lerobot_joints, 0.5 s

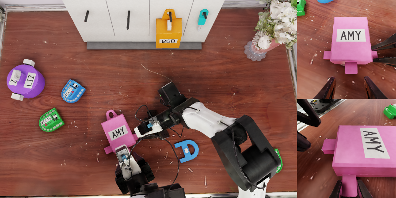R joints 34 123 65 -18 -62 -74, 241 25 16, -38 81 -45, 91 42 -1, 22. L joints -81 107 66 -65 -44 -112, 159 60 69, 64 30 -71, 42 -91 -1, 45. Camera 159 2 859, 24 -1 -97, -2 -100 1
{"right_j1.pos": 34.2, "right_j2.pos": 122.6, "right_j3.pos": 64.8, "right_j4.pos": -17.9, "right_j5.pos": -62.2, "right_j6.pos": -74.3, "right_grip.pos": 23, "left_j1.pos": -80.6, "left_j2.pos": 106.9, "left_j3.pos": 66.4, "left_j4.pos": -65.1, "left_j5.pos": -43.8, "left_j6.pos": -111.7, "left_grip.pos": 47}

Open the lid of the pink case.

{"right_j1.pos": 34.2, "right_j2.pos": 122.6, "right_j3.pos": 64.8, "right_j4.pos": -17.9, "right_j5.pos": -62.1, "right_j6.pos": -74.3, "right_grip.pos": 0, "left_j1.pos": -77.8, "left_j2.pos": 108.3, "left_j3.pos": 63.7, "left_j4.pos": -58.3, "left_j5.pos": -44.7, "left_j6.pos": -107.2, "left_grip.pos": 48}
